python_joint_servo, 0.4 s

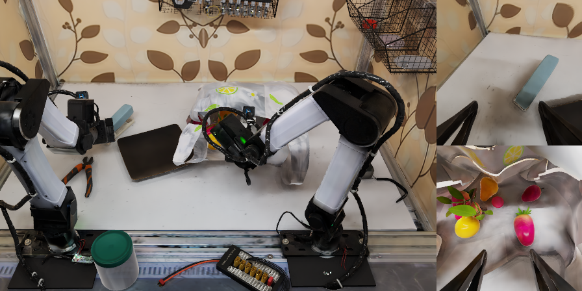R joints 52 84 31 -1 45 44, 277 -136 69, 82 -9 -56, -11 -99 0, 64. L joints -5 82 20 31 -15 -7, 356 320 72, 84 20 -50, 22 -98 -3, 92. Camera -521 -55 756, 76 0 -65, 0 -100 0
right.servo_j([0.912, 1.463, 0.543, -0.017, 0.791, 0.760])
right.gripper.move(0.064)
left.servo_j([-0.084, 1.433, 0.353, 0.538, -0.269, -0.130])
left.gripper.move(0.092)

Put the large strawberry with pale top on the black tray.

right.servo_j([0.853, 1.485, 0.597, -0.186, 0.805, 0.900])
right.gripper.move(0.065)
